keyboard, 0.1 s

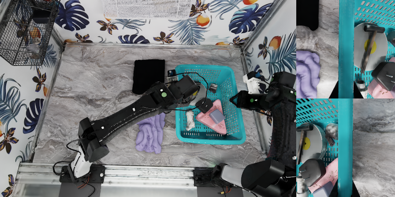R 360 673 295, -32 85 42, 93 37 -4, 13. L 125 679 305, 31 85 42, 94 -33 -3, 13. Camera 871, 0 91 41, 100 1 0

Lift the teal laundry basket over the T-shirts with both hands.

R> x4 L> x4
